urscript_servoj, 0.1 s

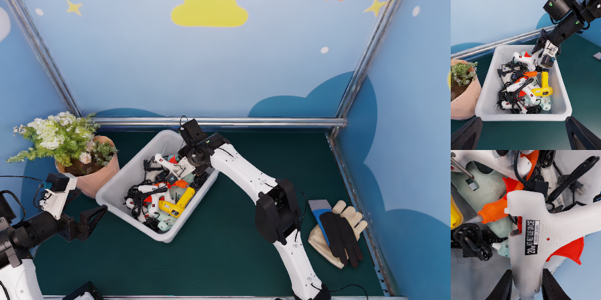R joints 41 129 125 -51 -1 -99, 437 70 165, 43 38 -82, 52 65 56, 32. L joints 38 43 67 -75 57 46, 188 275 324, 79 -45 -43, -50 -87 1, 91. Camera -136 -52 895, 65 -1 -76, 0 -100 1
servoj([0.7180, 2.2597, 2.1868, -0.8845, -0.0162, -1.7359]) # right
rq_move(165) # right
servoj([0.6585, 0.7565, 1.1673, -1.3011, 0.9890, 0.7991]) # left
rq_move(3) # left

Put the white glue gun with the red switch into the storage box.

servoj([0.7149, 2.3026, 2.1585, -0.8744, 0.0066, -1.7292]) # right
rq_move(255) # right
rq_move(0) # left
